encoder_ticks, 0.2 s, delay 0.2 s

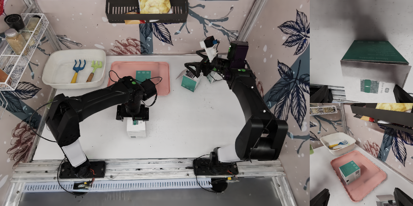R joints -4 79 67 -13 -53 -19, 392 -198 314, 60 75 -27, 78 -63 -1, 89. L joints -51 101 83 -76 -3 -51, 200 74 122, 0 10 -99, 0 -100 -10, 88. Camera -172 -15 867, 53 -2 -85, -2 -100 1
2004,2945,2815,1896,1443,1827,89,1467,3196,2991,1185,2019,1466,88

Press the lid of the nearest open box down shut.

2004,2945,2815,1896,1443,1827,89,1462,3214,2988,1180,2007,1459,89
